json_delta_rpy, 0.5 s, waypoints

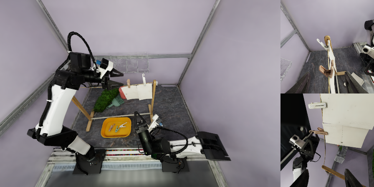R 158 -44 362, 86 35 36, 39 -1 -92, 61. L 295 37 492, 11 -96 -24, -98 -6 -21, 59. Camera -49 -63 792, 64 0 -77, -1 -100 0

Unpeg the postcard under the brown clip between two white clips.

{"right": {"position": {"x": -0.1, "y": -0.1, "z": 1.4}, "rotation": {"roll": 0.2, "pitch": 0.0, "yaw": 0.3}}, "left": {"position": {"x": 1.3, "y": 0.6, "z": -4.8}, "rotation": {"roll": 0.7, "pitch": 1.4, "yaw": 0.4}}}
